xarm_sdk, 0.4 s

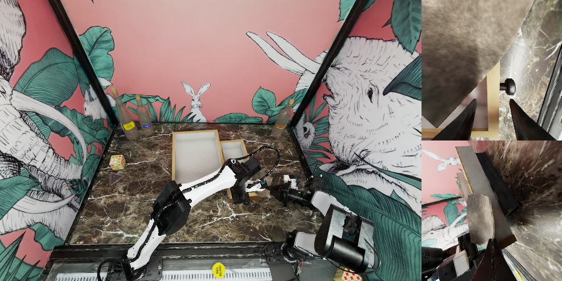R 242 -268 101, 55 75 -36, -37 -17 -91, 0. L 222 -131 93, 1 -24 -97, -100 -4 0, 54. Camera -96 69 869, 64 -10 -77, -10 -99 5
right.set_servo_cartesian([242.5, -267.8, 101.3, -111.7, 10.7, -40.7])
right.set_gripper_position(0)
left.set_servo_cartesian([222.2, -131.0, 93.0, 179.8, -14.1, -87.6])
left.set_gripper_position(493)

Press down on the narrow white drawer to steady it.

right.set_servo_cartesian([235.9, -264.0, 106.8, -110.7, 11.9, -40.1])
left.set_servo_cartesian([222.4, -130.9, 93.0, 179.9, -14.1, -87.6])
left.set_gripper_position(579)
